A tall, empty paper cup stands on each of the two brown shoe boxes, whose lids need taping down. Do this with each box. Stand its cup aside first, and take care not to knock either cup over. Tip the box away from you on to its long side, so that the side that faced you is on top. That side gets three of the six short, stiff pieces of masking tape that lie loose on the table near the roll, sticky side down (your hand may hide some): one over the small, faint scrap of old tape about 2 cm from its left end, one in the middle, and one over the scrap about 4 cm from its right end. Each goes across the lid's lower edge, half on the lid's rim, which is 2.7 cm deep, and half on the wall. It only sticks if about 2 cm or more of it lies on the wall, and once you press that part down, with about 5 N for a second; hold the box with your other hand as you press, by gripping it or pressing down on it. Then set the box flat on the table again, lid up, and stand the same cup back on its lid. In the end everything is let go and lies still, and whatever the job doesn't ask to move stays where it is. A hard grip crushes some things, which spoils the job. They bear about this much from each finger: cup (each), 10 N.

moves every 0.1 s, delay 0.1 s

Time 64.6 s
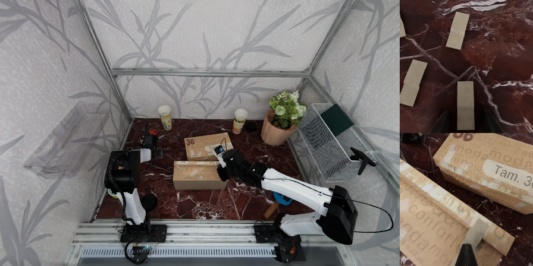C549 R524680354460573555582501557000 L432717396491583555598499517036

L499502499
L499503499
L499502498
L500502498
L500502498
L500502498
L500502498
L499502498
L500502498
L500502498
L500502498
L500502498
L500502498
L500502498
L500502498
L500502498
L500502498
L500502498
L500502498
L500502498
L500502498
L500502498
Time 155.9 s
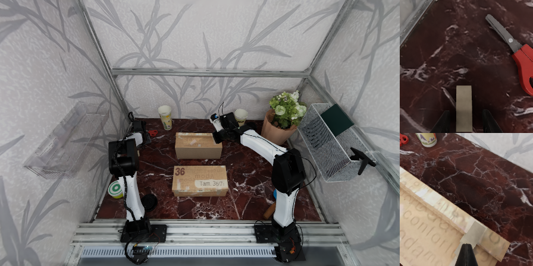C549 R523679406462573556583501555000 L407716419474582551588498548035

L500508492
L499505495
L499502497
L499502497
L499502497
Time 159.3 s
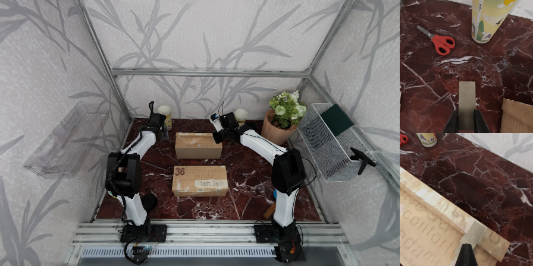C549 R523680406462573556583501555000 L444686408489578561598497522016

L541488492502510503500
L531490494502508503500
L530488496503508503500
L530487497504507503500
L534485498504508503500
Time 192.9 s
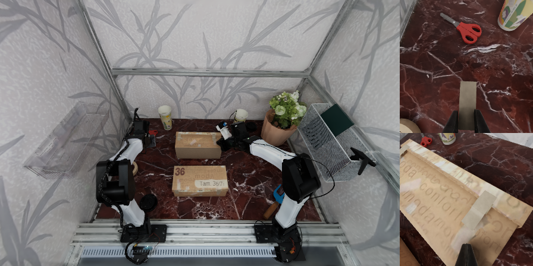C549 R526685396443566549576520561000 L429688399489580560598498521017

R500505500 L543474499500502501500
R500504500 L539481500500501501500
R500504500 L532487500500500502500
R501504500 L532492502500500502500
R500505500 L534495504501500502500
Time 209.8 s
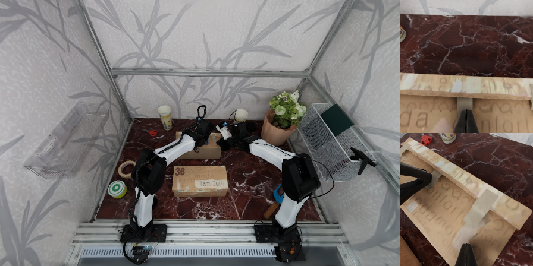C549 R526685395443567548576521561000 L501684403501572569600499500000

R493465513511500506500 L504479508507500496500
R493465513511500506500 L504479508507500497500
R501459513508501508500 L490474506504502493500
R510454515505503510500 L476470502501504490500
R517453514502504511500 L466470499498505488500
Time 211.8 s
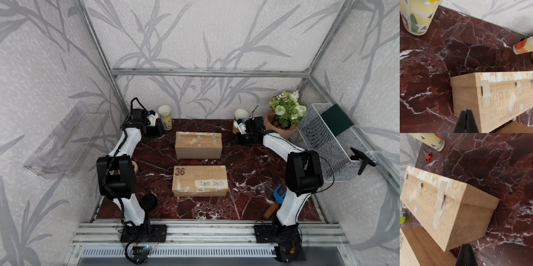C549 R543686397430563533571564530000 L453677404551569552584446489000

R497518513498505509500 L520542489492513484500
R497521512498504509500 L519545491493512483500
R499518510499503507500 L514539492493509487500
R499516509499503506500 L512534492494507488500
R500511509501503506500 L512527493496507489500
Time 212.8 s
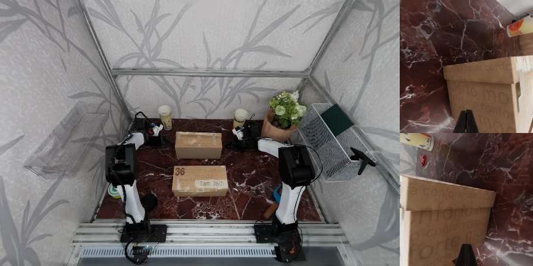C549 R540699398425559530565575514000 L458696402570561537569429485000

R502508508502501503500 L509521491495505492500
R502508507502501503500 L508521491495505492500
R502508507503501503500 L508521491495504492500
R502506507503501503500 L507518491495504493500
R503505507503501502500 L507514490495503493500
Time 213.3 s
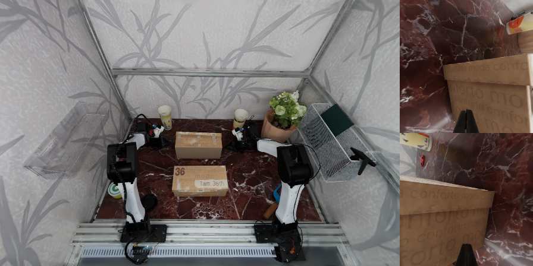C549 R540701399424558529563576512000 L459700402573559535567427484000

R503503507504501502500 L506513490495503494500
R503502507504501502500 L506513490495503494500
R503503506504500502500 L506513490495503494500
R504503506504500501500 L506513490495503494500
R503503505504500501500 L505512490495502495500
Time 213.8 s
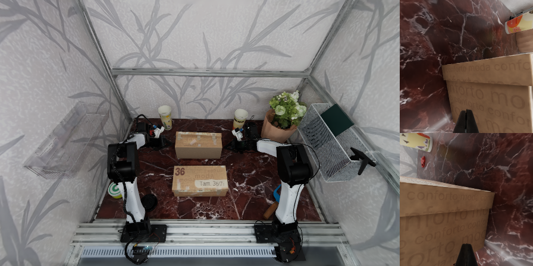C549 R540702399424557530562577512000 L460701402575558533565426484000

R503501504503500500500 L503508492497502497500
R502499504 L502503495
R501499503
R500499502
hold
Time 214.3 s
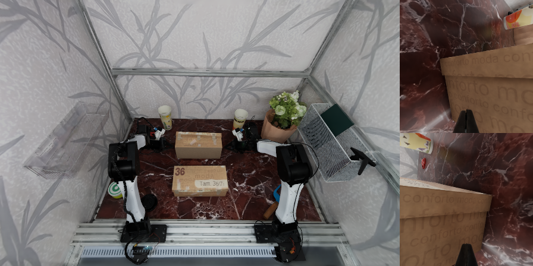C549 R540703400423556531562577513000 L461703400577556530562423485000

hold
hold
R500498501
hold
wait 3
R493499504 L505499504
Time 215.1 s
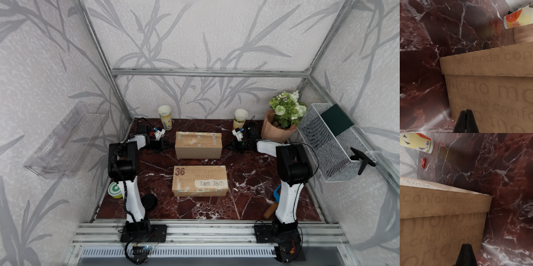C549 R540703400423556531562577514000 L461703400577556530562423485000

R485499507 L511498507
R482500506 L515498507
R481502502 L517498507
R479499496499499502500 L522496503500501499500
R477495494500497504500 L524495500500503497500
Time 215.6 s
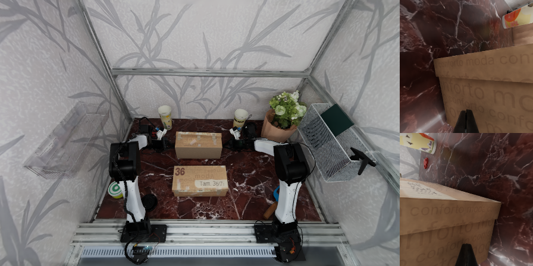C549 R536702402423556530561577515000 L464703400578555529561422485000

R474490493502494506500 L526491497500505495500
R468485491503491507500 L531487495501507492500
R468477491504491508500 L531478496502508492500
R469468492505491508500 L530470496503508492500
R469461491511488506500 L530463496509511494500
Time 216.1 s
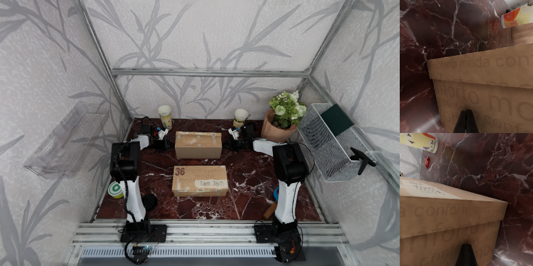C549 R534702402422555530561578515000 L466703400578555529561422485000

R469454491517485505500 L530456496516514496500
R469449489523482503500 L530450496522517497500
R469445487528480502500 L530444496527519498500
R469442487530479501500 L530442496530520499500
R469443486532479501500 L530444496532520499500
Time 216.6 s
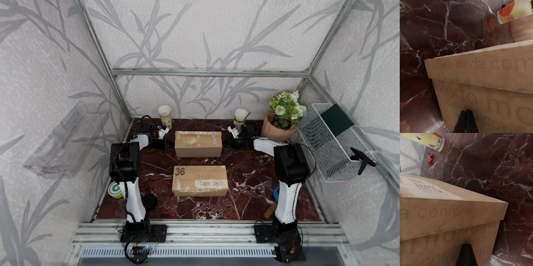C549 R534697402422555531563572529000 L466700400578555529562426473000

R470451486531479501500 L530450496532520500500
R470457484531479500500 L530456494532520500500
R470463483531479500500 L530462492532521500500
R470466482531478500500 L530466491532521500500
R469468480532478500500 L529465492532521501500
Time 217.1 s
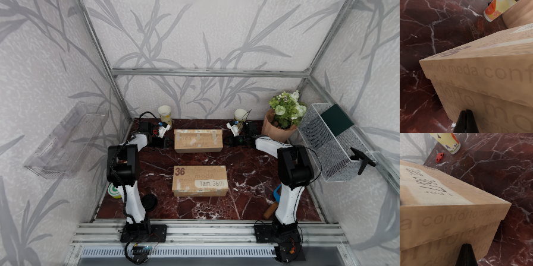C549 R534691403423552535562555555000 L466694400578553533562442447000

R469468480532478500500 L529463493533521501500
R469468479532478499500 L529462493534521501500
R468467480533478499500 L529463493535521501500
R468468479533478499500 L529465493535521501500
R467470479533478499500 L529466493535521501500
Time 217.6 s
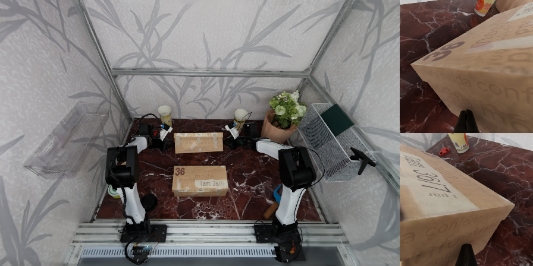C549 R535691402423551539558531575000 L466694399578552535557464426000

R467471478532478499500 L528466493535520501500
R467471479532478499500 L528465493535520501500
R466471478532478499500 L528464494535521502500
R466471478533478499500 L528464495536521502500
R466472477533478499500 L528466494536521502500
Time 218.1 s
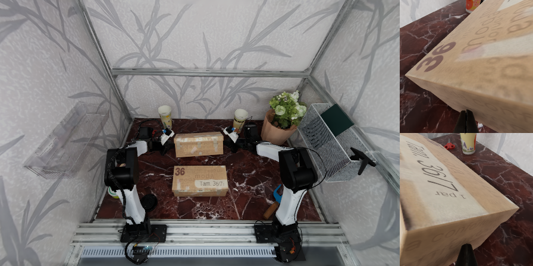C549 R535692401424549542550503586000 L466696398578550539549491413000

R465473477532478499500 L528468492535521502500
R465474477532478498500 L528470493535520502500
R465476478533477498500 L527471494535520502500
R465478478533477498500 L527473494536520502500
R465481477532477498500 L527473495536521503500
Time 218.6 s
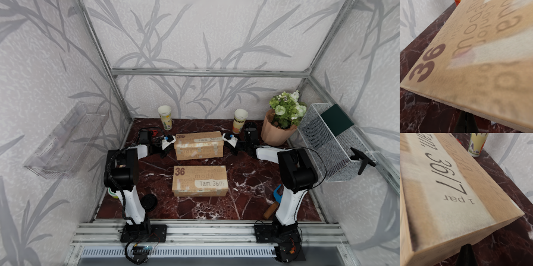C549 R535694400424546546538474589000 L466698397578547542537520409000

R465485477530478498500 L527475496535520503500
R465488478527479499500 L527476497532519502500
R465491478524480499500 L527478496529518500500
R465491478517482501500 L527477496522516498500
R465495477514483501500 L527479496520516498500
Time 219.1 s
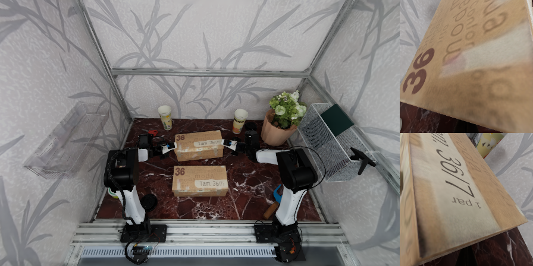C549 R535694400423540550525447581000 L466700397577543546524547415000

R465497476513483501500 L527482496518516497500
R465500475513483501500 L527486494518516498500
R466502475513483501500 L528489493518516498500
R466498475511484502500 L528486493516516497500
R466493476509485503500 L528482494513515496500
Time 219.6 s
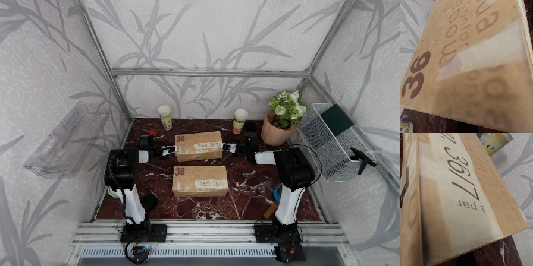C549 R535697400423539551518436575000 L466702397577542548517559421000

R466489477507485504500 L528478494511514494500
R466489477505486505500 L528477493509513494500
R466490476504486505500 L528478493508513493500
R466490476503486505500 L528479492507513493500
R466491476502486505500 L528479492507513493500
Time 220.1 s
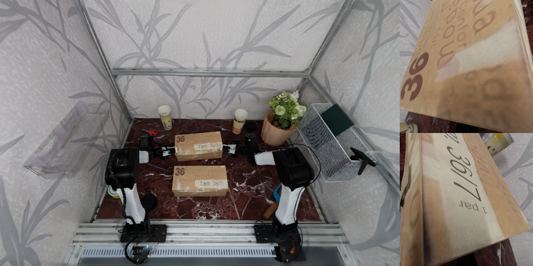C549 R535697400423538552516432572000 L466702398577541549515563424000

R466491476502486505500 L528479492507513493500
R466491476502486505500 L528479492507513493500
R466497476499487507500 L528485492503511491500
R466503476495488508500 L528491492499510490500
R468508476494489508500 L527496492499509490500
R469508475495489507500 L526496491499509491500
R470503476497489506500 L525496490500509492500
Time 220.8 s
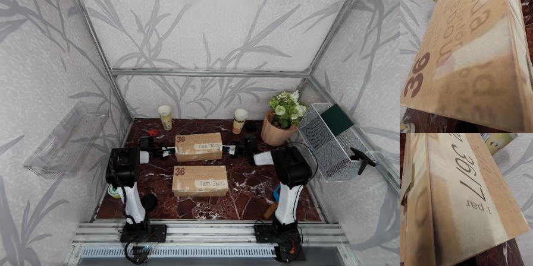C549 R535701400424539552517435574000 L466704398577541549517562423000

R470500476499489506500 L524497490500510493500
R471499477499489506500 L524499490499509493500
R472500477499490506500 L523502489498509493500
R472501478499490506500 L522504489497508494500
R473503478498490505500 L521506489496507495500
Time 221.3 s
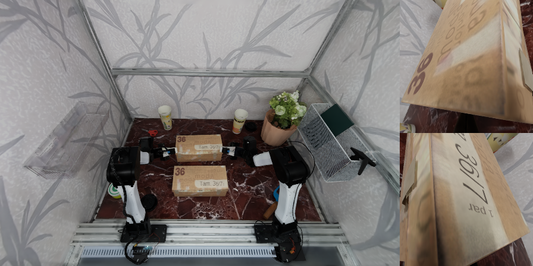C549 R535704399424540552518436575000 L466704399578538549517563424000

R473503477497490505500 L521506489496507495500
R473503477497490505500 L521505488495507495500
R473503476497490505500 L521505488495507495500
R473503476496490505500 L522505488495507495500
R473503476496489504500 L521505488495507495500
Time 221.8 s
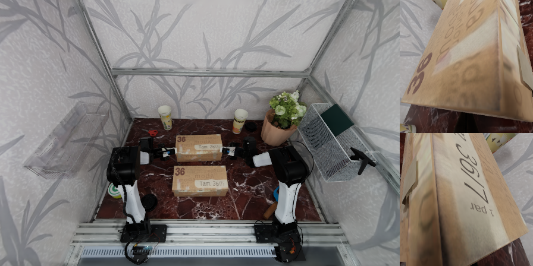C549 R535704400424538552519435574000 L466704399578537550517564425000

R473503476496489504500 L521505488495507495500
R473503476496489504500 L521505488494507495500
R473503476496489504500 L522505488494507495500
R483501483496493503500 L515502494495503497500
R491500489495496502500 L509499499495501498500
R492500489495496502500 L508499500495500499500
R499501491495498501500 L501499501495499499500
R504502492495499501500 L495499503496498500500
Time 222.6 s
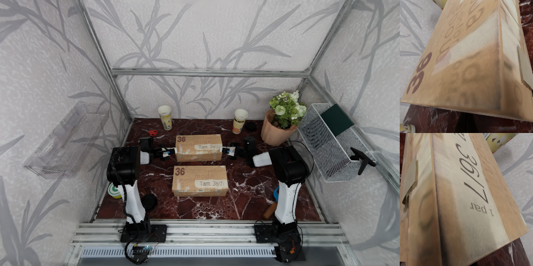C549 R535704400424538552519436574000 L466705399578538549517563424000

R509502494496500501500 L491498505497498500500
R510501495497500500500 L489496507499498501500
R510500496 L489495508
R509500495 L490495507
R508498494 L491495506
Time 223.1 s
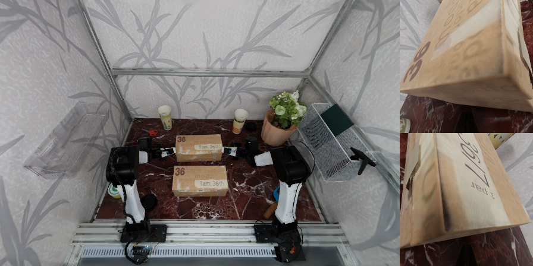C549 R537705399424540551518438576000 L463706398577541549518560422000

R508497494 L491494506
R509497494 L491494505
R508497493 L492494505
R505496493 L496494504
R502496493 L498494504
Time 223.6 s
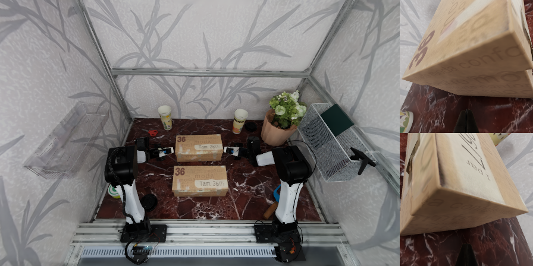C549 R541706400424540551518438576000 L460706399576541550518560422000

R500496492 L500493504
R500496493 L501493505
R500496493 L500493505
R500496493 L500493506
R500495494 L500494505
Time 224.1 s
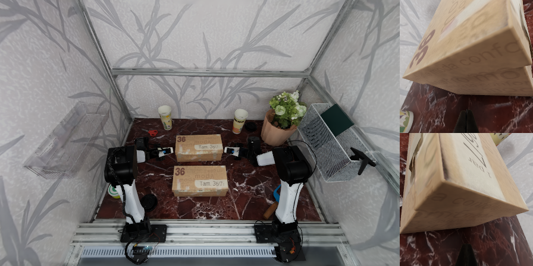C549 R541706399424541550518438577000 L460706399577541549518560422000

R500495496 L500497502
R500496498 L500499500
hold
hold
hold
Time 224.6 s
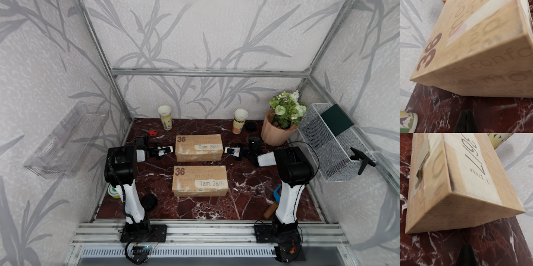C549 R541705398423540550518438577000 L460704400577540549518561423000

hold
hold
L496487500495492497500
L492474501491486495500
L489462501488480494500
